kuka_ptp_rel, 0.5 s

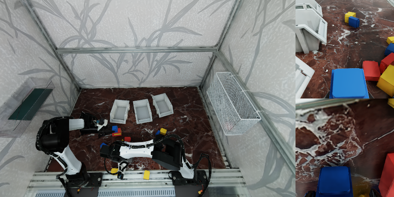R joints 77 118 84 -53 15 -94, 125 68 36, 26 -1 -97, 15 99 3, 57. L joints 6 105 46 -28 74 87, 283 169 79, 9 -96 -28, -100 -10 1, 31. Camera -109 -68 886, 63 0 -78, -2 -100 -1

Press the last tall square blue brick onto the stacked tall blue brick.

R: PTP_REL {A1 -0.05, A2 -0.14, A3 -0.11, A4 0.01, A5 0.00, A6 -0.05}
R: GRIP(57.3)
L: PTP_REL {A1 0.00, A2 -0.01, A3 0.00, A4 -0.06, A5 0.00, A6 0.00}
L: GRIP(0.0)
